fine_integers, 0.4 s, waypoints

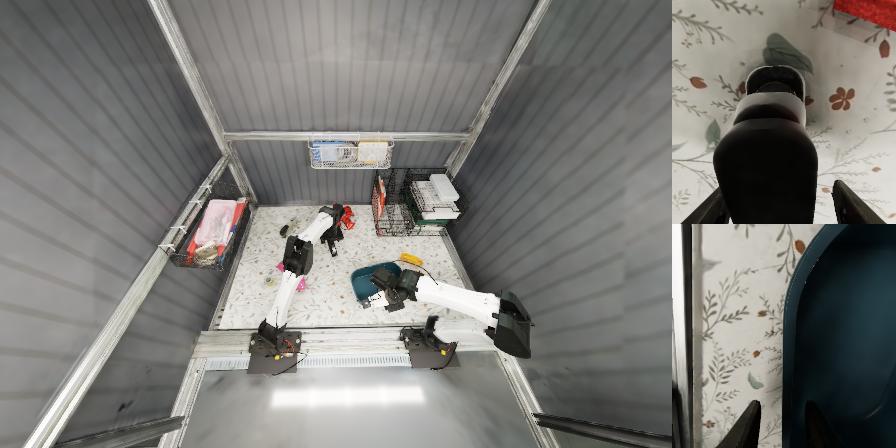R 130 -144 76, 13 4 -99, 96 25 13, 29. L 460 81 31, 10 1 -99, 21 -98 1, 66. Camera -114 66 882, 63 -1 -78, -2 -100 0
13000,-14371,7552,18740,24174,1633,2856,45978,8133,3061,-31160,-3366,-1586,6605

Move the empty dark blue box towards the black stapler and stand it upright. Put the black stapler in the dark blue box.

13439,-14483,5293,18931,23945,1576,2680,45824,8319,912,-31062,-3488,-1294,6702
